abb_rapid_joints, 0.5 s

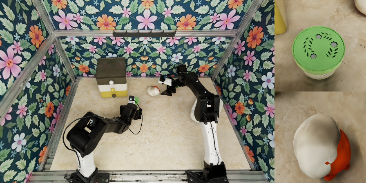R joints 7 146 133 -53 -40 -70, 556 -127 83, 22 67 -70, 97 -15 17, 87. L joints -36 105 46 25 -20 -13, 405 87 62, 82 -17 -55, -20 -98 -1, 87. Camera -115 62 884, 63 -1 -78, -1 -100 0
T_ROB_R: MoveAbsJ [7.4,145.6,132.7,-52.6,-39.6,-69.5], vmax, fine, tool0;
T_ROB_R: g_MoveTo 86.6;
T_ROB_L: MoveAbsJ [-35.5,105.0,45.6,24.6,-19.8,-13.1], vmax, fine, tool0;
T_ROB_L: g_MoveTo 86.9;

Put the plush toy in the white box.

T_ROB_R: MoveAbsJ [10.5,153.9,138.7,-46.0,-41.3,-66.1], vmax, fine, tool0;
T_ROB_R: g_MoveTo 87.3;
T_ROB_L: MoveAbsJ [-32.7,116.1,55.4,26.6,-18.1,-11.9], vmax, fine, tool0;
T_ROB_L: g_MoveTo 87.3;
